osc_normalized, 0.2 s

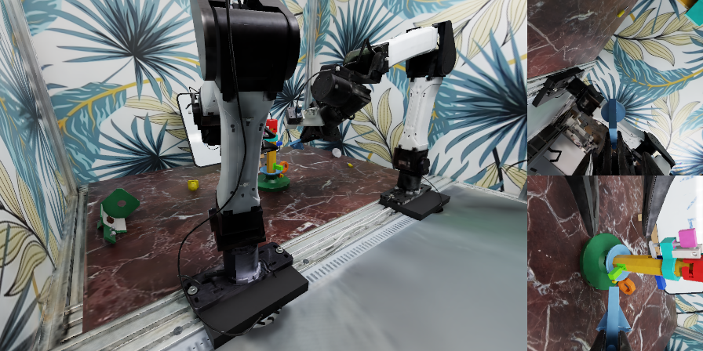R 162 4 209, 75 10 -65, 65 -22 72, 8. L 205 81 199, -2 -97 -26, 63 -22 75, 33. Camera -301 462 349, 77 -53 -36, -57 -82 0

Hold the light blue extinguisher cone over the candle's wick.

[0.000, 0.000, 0.000, 0.000, 0.000, 0.000, 1.00, -0.004, -0.001, 0.000, -0.001, -0.005, -0.007, 0.28]
